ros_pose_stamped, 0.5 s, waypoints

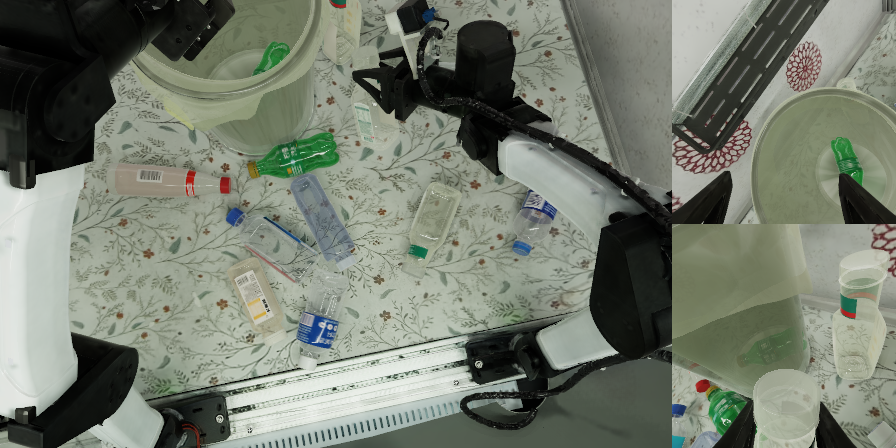R 475 -126 172, 62 70 -36, 62 -72 -31, 42. L 493 68 410, 78 -36 -50, -61 -57 -55, 75. Camera 149 -9 771, 17 -3 -98, -20 -98 0
right_pose: {position: {x: 0.4755, y: -0.1262, z: 0.1717}, orientation: {x: -0.798, y: -0.203, z: -0.472, w: 0.316}}
right_gripper: {position: 0.0419}
left_pose: {position: {x: 0.4930, y: 0.0684, z: 0.4098}, orientation: {x: -0.734, y: 0.461, z: -0.495, w: 0.063}}
left_gripper: {position: 0.0747}

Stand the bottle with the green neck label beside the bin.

right_pose: {position: {x: 0.4945, y: -0.1230, z: 0.1819}, orientation: {x: -0.655, y: -0.298, z: -0.590, w: 0.366}}
right_gripper: {position: 0.0310}
left_pose: {position: {x: 0.4919, y: 0.0691, z: 0.4133}, orientation: {x: -0.734, y: 0.458, z: -0.497, w: 0.064}}
left_gripper: {position: 0.0753}
